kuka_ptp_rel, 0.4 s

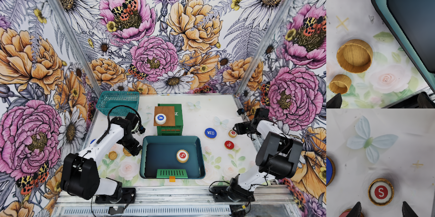R joints -27 94 59 -30 -19 -34, 353 -423 93, 50 11 -86, 20 -98 -1, 50. L joints -17 81 60 -70 -1 22, 213 236 119, -1 1 -100, -63 -77 0, 93. Camera -133 47 886, 64 1 -77, -1 -100 -2

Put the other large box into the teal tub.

R: GRIP(49.0)
L: PTP_REL {A1 5.79, A2 3.30, A3 -0.67, A4 4.01, A5 0.00, A6 5.92}
L: GRIP(93.3)
